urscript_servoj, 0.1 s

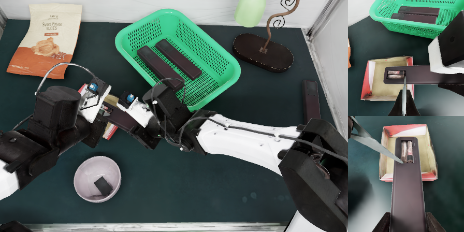R joints 48 107 64 -3 -8 -8, 305 70 76, 35 60 -72, 86 -50 0, 46. L joints -29 65 40 -17 -5 8, 302 158 151, 69 -28 -66, -50 -85 -17, 4. Camera -7 6 728, 47 -5 -88, -1 -100 5
servoj([0.8341, 1.8660, 1.1177, -0.0570, -0.1426, -0.1438]) # right
rq_move(122) # right
servoj([-0.5127, 1.1304, 0.6979, -0.2918, -0.0921, 0.1440]) # left
rq_move(245) # left

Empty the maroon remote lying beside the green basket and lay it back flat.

servoj([0.8338, 1.8647, 1.1103, -0.0283, -0.1507, -0.1463]) # right
rq_move(253) # right
servoj([-0.5900, 1.1153, 0.6464, -0.2381, -0.2595, 0.1936]) # left
rq_move(255) # left
